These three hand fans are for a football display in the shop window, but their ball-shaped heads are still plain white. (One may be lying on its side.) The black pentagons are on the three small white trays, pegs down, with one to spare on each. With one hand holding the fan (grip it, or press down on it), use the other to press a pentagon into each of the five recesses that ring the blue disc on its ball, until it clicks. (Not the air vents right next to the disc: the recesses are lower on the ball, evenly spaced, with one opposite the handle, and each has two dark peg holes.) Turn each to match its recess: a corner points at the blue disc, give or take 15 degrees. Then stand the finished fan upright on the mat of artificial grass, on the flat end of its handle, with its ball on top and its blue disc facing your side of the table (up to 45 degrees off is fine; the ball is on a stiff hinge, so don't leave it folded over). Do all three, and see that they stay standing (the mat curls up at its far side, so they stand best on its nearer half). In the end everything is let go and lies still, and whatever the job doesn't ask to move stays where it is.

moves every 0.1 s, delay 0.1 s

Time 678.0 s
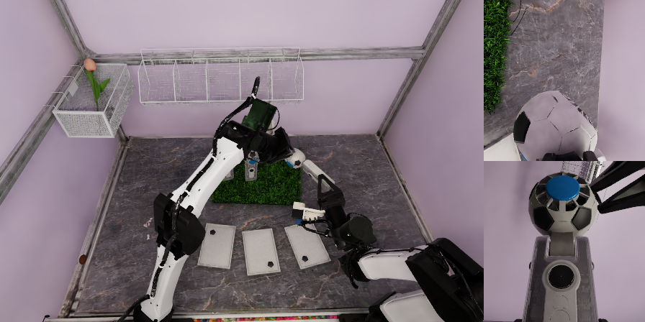C550 R556664373479480596475406475047 L536657391568566531568427504018

R501506502497501499490 L490494495
R501505502497501499490 L489493495
R501505502497501499490 L487491495
R502501501 L487487493
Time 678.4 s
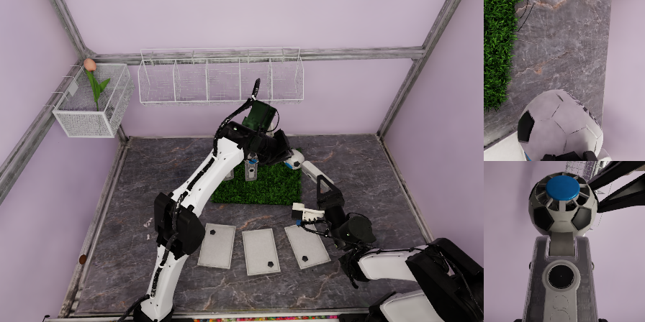C550 R556666373478482596474406477047 L535660391567568530570428506018

R503498500 L487484492503500498500
R503496500 L488482491503500497500
R504496501501502502490 L489482492502500498500
R505497501501503502490 L491483493
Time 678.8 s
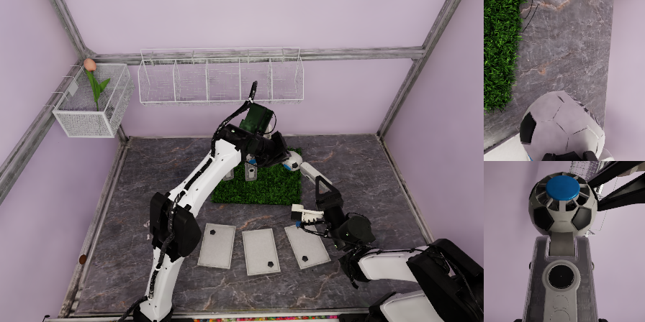C550 R555666373476483596474406477047 L533661391568567531569428505018

R505498502500503501490 L491484493
R505498502501503501490 L491484493
R505498502 L491484493
R505499502 L491485494
R505501502 L492488494
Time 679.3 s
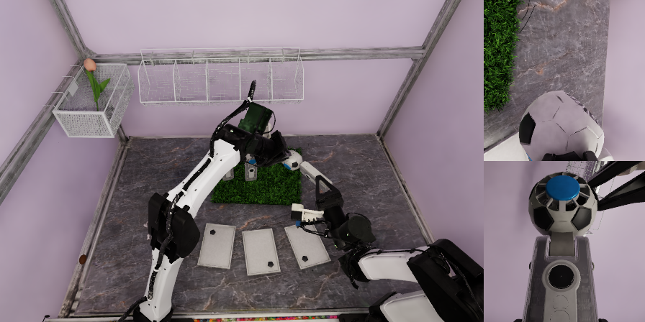C550 R555665373476482595475406476047 L533659390568566531568427504018

R506504502498503500490 L493494495
R506509502497503499490 L494499497
R506511503496504498490 L495502499
R506511503496504498490 L496502499
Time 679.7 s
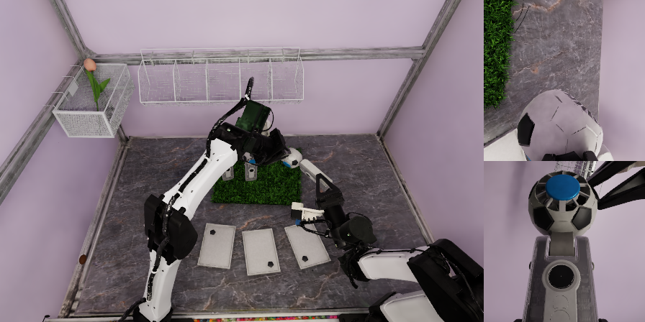C550 R554663372476479595478406473047 L532656389569565532567426503018

R506511503496504498490 L497502500
R506510503496504498490 L497501501
R506510502496504498490 L498500502
R506509502497503498490 L498499502
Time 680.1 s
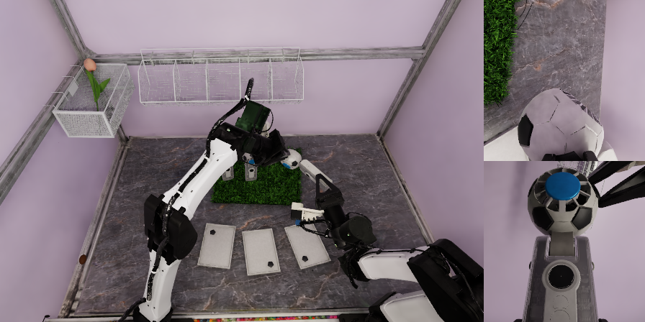C550 R554663373476479595477406474047 L532657388569566530568427504018

R506508502497503498490 L499498502
R506508502497503498490 L499498502
R506508502497503499490 L499497502
R505507502497503499490 L500497502
R505507502498503499490 L500496502
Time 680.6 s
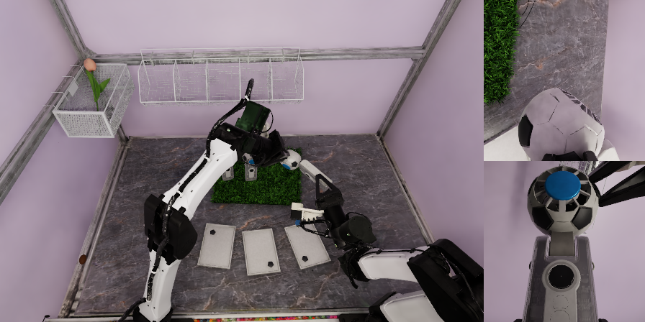C550 R554664373476480595477406474047 L532658388568567530569427505018

R505507502498503499490 L500497502
R505506501498503499490 L500497502
R505506502498503499490 L500497502
R505506501498503499490 L500497502
R505506501498503499490 L500497502
R505506501498503499490 L500497502
R505506502498503499490 L500497502
R505506501498503499490 L500497502
R505506501498503499490 L501496504
R505506501498503499490 L503495506
R505506502498503499490 L503492507
R505508502497503499490 L504492511
R505512502495503498490 L504495512
R505515502494503497490 L503497512
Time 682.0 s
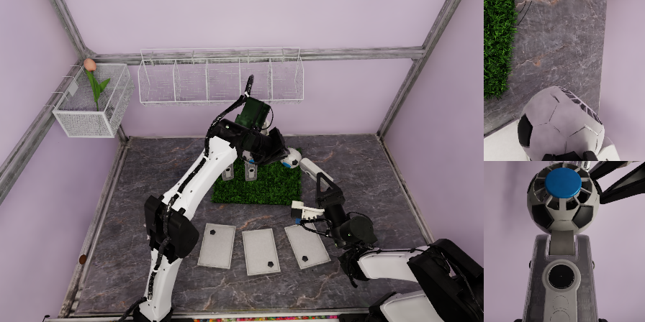C550 R554661373476476594479407471047 L532654387569567529569427505018

R504516502494503497490 L500497511503499499500
R504517502494503497490 L498496510503498499500
R504518502494503496490 L497496509503498499500
R504518502494503496490 L495495508503498499500
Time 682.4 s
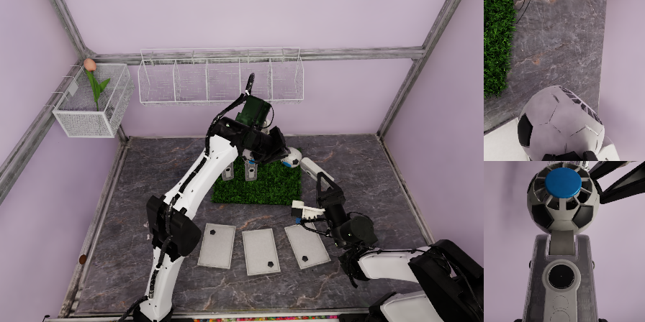C550 R555661372476476594479407471046 L532654387568567528569428505018

R504518502494503496490 L495495508503498499500
R504518502494503496490 L495495508503498499500
R504518502494503496490 L495495508503498499500
R504518502494503496490 L495495508503498499500
R504517502494503497490 L495495508503498499500
R504517502494503497490 L495495508503498499500
R504517502494503497490 L495495508503498499500
R504517502494503496490 L495494508503498499500
R504517502494502497490 L495494508503498499500
R504517502494502497490 L495494508503498499500
R504517502494503497490 L495494508503498499500
R504517502494503496490 L495494508503498499500
R504517502494503496490 L495494508503498499500
R504517502494502497490 L499495509503498499500
R504517502494502497490 L503497509503499499500
R504517502494503497490 L505498511503499499500
R504517502494503496490 L507499512503498499500
R504518502494503496490 L510502514503498499500
R503519502494502496490 L512504516504498498500
R503518502494502496490 L513505517504498498500
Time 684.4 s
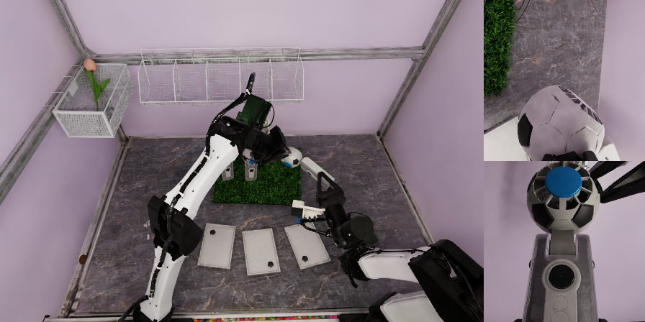C550 R555661373477476594480407471046 L532653387568567528569428505018

R501518502494501496490 L514506517503498499500
R501518502494501496490 L513506517503498499500
R499518501494500496490 L513507516503498499500
R496517500494499496490 L511509515502497499500
